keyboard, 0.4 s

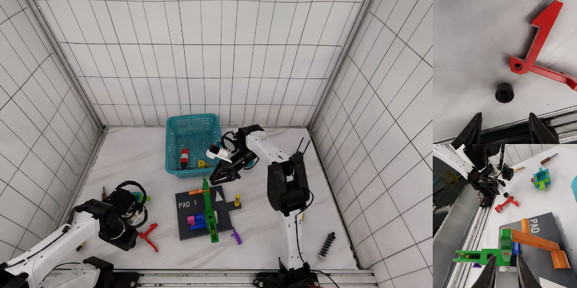R -8 703 425, -79 43 -43, -19 50 84, 22. L -318 830 247, 1 100 -3, 93 -2 -38, 50. Camera 886, 0 76 65, 100 0 0

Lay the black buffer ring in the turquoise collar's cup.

R> x1 L> a1 f16 s1 e1
